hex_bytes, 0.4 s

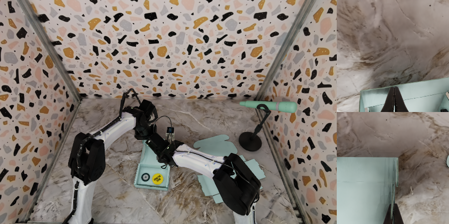R -1 789 415, 4 84 55, 100 1 -9, 1. L -96 789 492, 23 97 13, 97 -22 -8, 0. Camera 859, -1 76 65, 100 1 0

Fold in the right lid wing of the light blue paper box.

7FE805800800800800FFF8047FA807800800800FFF
